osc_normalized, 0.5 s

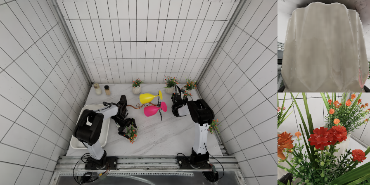R 514 -327 82, 83 -51 -21, -52 -85 3, 86. L 177 106 87, -42 -63 -65, 85 -53 -3, 86. Camera -124 66 878, 65 -1 -76, -1 -100 1

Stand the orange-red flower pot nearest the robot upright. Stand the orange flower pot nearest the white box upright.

[0.002, 0.001, -0.016, 0.000, -0.005, -0.001, -0.71, 0.003, 0.000, -0.014, 0.002, 0.001, -0.001, -0.69]
